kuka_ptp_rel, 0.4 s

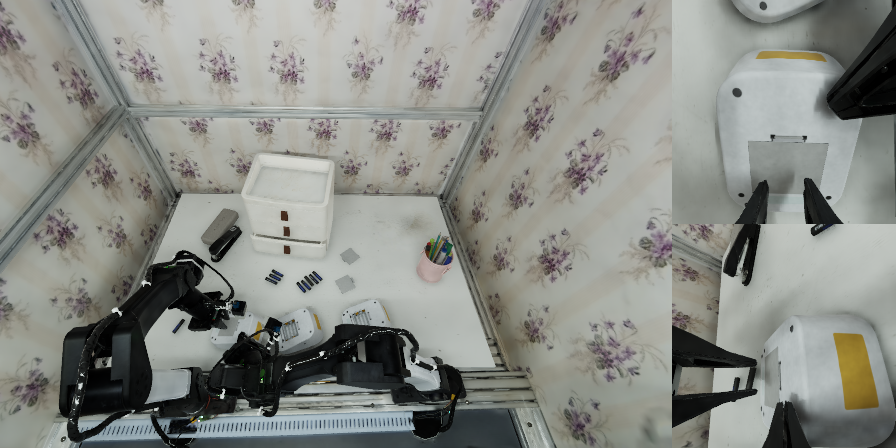R joints 87 128 80 -4 50 104, 139 196 65, 79 39 -47, -15 -63 -76, 0. L joints 3 78 43 -60 20 102, 182 253 63, -5 -34 -94, -99 13 1, 21. Camera -145 -16 882, 64 -7 -77, -6 -100 3

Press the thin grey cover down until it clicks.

L: PTP_REL {A1 -0.08, A2 1.85, A3 -2.79, A4 4.50, A5 -0.25, A6 -0.46}
L: GRIP(19.9)
